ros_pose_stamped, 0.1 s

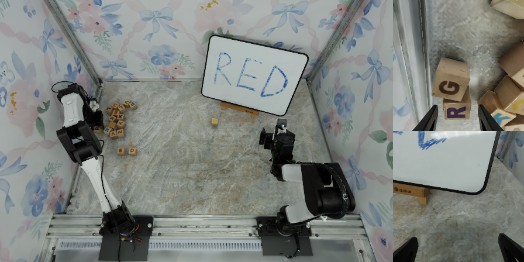R 383 -315 80, 90 -15 -41, -13 -99 8, 93. L 432 509 38, -3 -1 -100, 11 -99 1, 47. Camera -104 12 972, 48 2 -88, 1 -100 -2
right_pose: {position: {x: 0.3829, y: -0.3145, z: 0.0801}, orientation: {x: 0.838, y: -0.031, z: 0.540, w: 0.068}}
right_gripper: {position: 0.0934}
left_pose: {position: {x: 0.4320, y: 0.5092, z: 0.0379}, orientation: {x: 0.998, y: 0.057, z: -0.017, w: 0.006}}
left_gripper: {position: 0.0475}

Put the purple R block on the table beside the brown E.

right_pose: {position: {x: 0.3829, y: -0.3145, z: 0.0802}, orientation: {x: 0.838, y: -0.031, z: 0.540, w: 0.068}}
left_pose: {position: {x: 0.4354, y: 0.5107, z: 0.0345}, orientation: {x: 0.999, y: 0.052, z: -0.005, w: 0.002}}
left_gripper: {position: 0.0485}
